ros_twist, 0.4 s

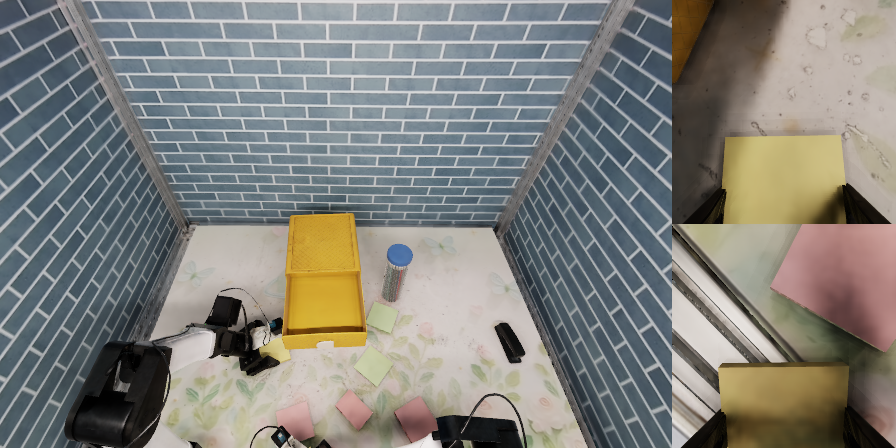R 16 58 15, 17 21 -96, 75 -66 -2, 74. L 285 182 14, 21 -57 -80, -94 -34 -1, 74. Camera -65 0 888, 68 1 -73, 2 -100 0

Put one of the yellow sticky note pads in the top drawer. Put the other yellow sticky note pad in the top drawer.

right_twist: {linear: {x: 0.003, y: -0.009, z: 0.106}, angular: {x: -0.04, y: -0.01, z: 0.00}}
right_gripper: {position: 0.063}
left_twist: {linear: {x: -0.010, y: 0.048, z: 0.096}, angular: {x: 0.00, y: -0.01, z: 0.03}}
left_gripper: {position: 0.063}
